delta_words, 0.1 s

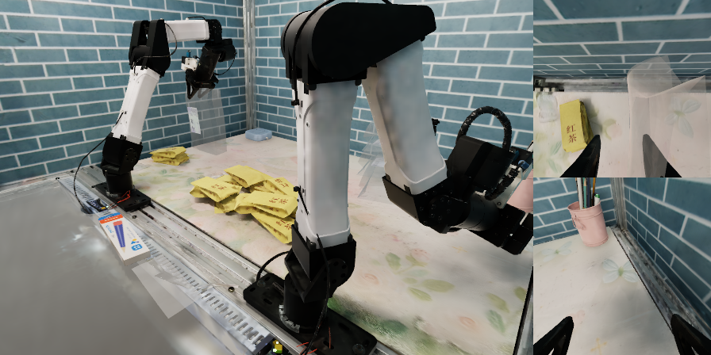R 412 281 490, 80 37 48, 48 10 -87, 92. L -257 164 1161, -45 82 36, 67 5 74, 41. Camera 377, 0 39 92, 100 0 0

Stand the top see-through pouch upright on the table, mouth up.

R tipaway 0 L right 1 up 29 away 1 tipaway 5 tipright 4 open 1
